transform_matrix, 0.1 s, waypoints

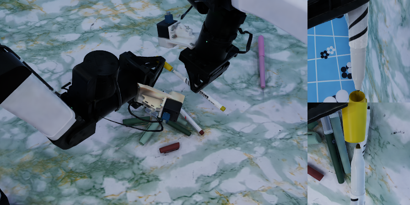R 287 -40 96, -20 16 -97, 77 -59 -26, 9. L 334 41 91, 77 -58 -28, -22 17 -96, 13. Camera -109 9 707, 49 5 -87, 10 -100 0
right matrix: 0.609 0.767 -0.204 0.287 0.793 -0.588 0.159 -0.040 0.002 -0.258 -0.966 0.096; gripper: 0.009
left matrix: -0.605 -0.216 0.766 0.334 -0.796 0.173 -0.580 0.041 -0.008 -0.961 -0.277 0.091; gripper: 0.013

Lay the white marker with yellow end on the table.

right matrix: 0.605 0.771 -0.202 0.287 0.797 -0.585 0.152 -0.040 -0.001 -0.253 -0.968 0.096; gripper: 0.000
left matrix: -0.601 -0.219 0.769 0.328 -0.799 0.172 -0.576 0.031 -0.006 -0.961 -0.278 0.089; gripper: 0.000
